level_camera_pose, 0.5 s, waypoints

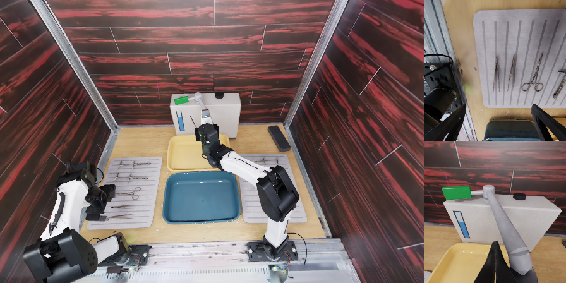R -34 603 608, -12 15 98, 99 -1 12, 0. L -436 767 273, 0 100 -1, -3 1 100, 94. Camera 894, 0 77 63, 100 0 0
R491651402488515598599499512000 L391692318500600499497501600094

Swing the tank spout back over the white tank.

R511648410460513591592500540000
